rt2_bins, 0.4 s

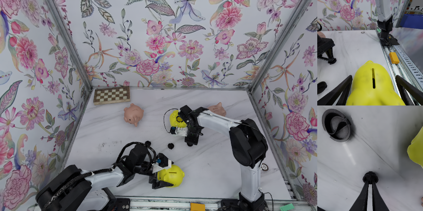R 312 -94 28, -1 -1 -100, 96 -27 -1, 8. L 122 23 93, -6 -93 -36, -100 6 2, 94. Camera -136 62 884, 64 2 -77, 1 -100 -1

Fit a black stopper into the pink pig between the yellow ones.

0 128 129 120 128 128 127 236 128 128 128 128 128 128 0
